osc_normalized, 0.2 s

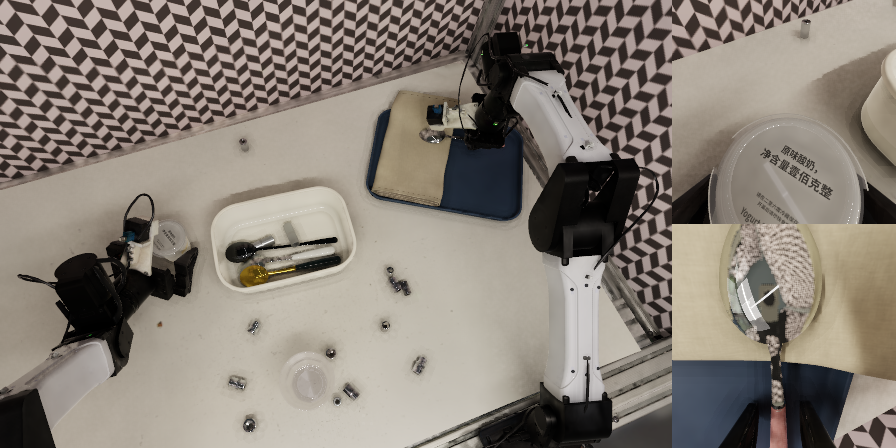R 525 -452 18, 17 -5 -98, 87 -47 17, 27. L 501 184 29, 69 -53 -49, -61 -80 1, 89. Camera 142 1 766, 37 -15 -92, -35 -94 1

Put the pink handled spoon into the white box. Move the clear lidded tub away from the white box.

[-0.003, -0.001, -0.013, 0.002, 0.007, 0.001, 1.00, 0.000, 0.000, 0.000, 0.000, 0.000, 0.000, -0.10]
